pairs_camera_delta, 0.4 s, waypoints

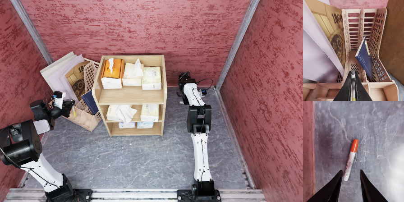R 254 0 1099, 32 37 87, 13 89 -43, 44. L -464 8 960, 44 -50 75, 89 35 -28, 8. Camera 905, 0 -64 -77

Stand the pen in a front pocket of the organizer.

R: rotation rx=-0.1 ry=-0.4 rz=-0.1 grip=+1 | L: position x=+2 y=+23 z=+17 rotation rx=-1.0 ry=+1.2 rz=+0.1 grip=-5
